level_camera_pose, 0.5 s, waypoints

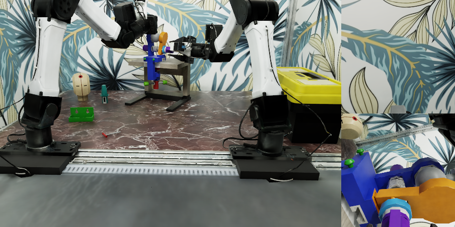R 5 112 1130, -90 -2 44, 11 -98 18, 48. L -66 -2 1157, 43 -27 86, 89 0 -45, 14. Camera 354, 0 32 95, 100 0 0
R501528532410498544511402518048 L484500539543473586589500455014

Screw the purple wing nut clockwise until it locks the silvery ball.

R501528532410499544510402518005 L483500539543473586590500456000
